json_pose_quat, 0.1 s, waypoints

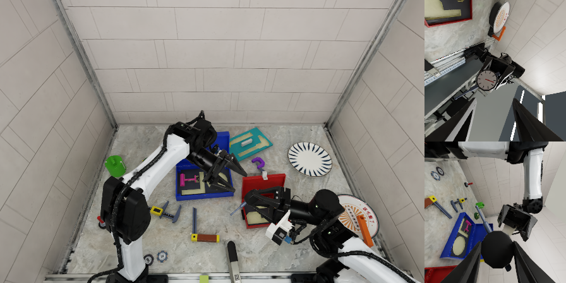R 187 -72 255, 28 96 0, 20 -5 98, 50. L 230 -16 291, -44 -83 -33, 35 -50 79, 60. Camera -122 66 886, 65 -1 -76, -1 -100 1
{"right": {"position": [0.187, -0.072, 0.255], "rotation": [0.029, 0.172, 0.687, 0.705], "gripper": 0.050}, "left": {"position": [0.230, -0.016, 0.291], "rotation": [0.498, 0.815, 0.036, -0.295], "gripper": 0.060}}

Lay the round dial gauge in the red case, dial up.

{"right": {"position": [0.187, -0.073, 0.277], "rotation": [0.046, 0.152, 0.673, 0.723], "gripper": 0.043}, "left": {"position": [0.229, -0.017, 0.291], "rotation": [0.496, 0.818, 0.039, -0.288], "gripper": 0.061}}
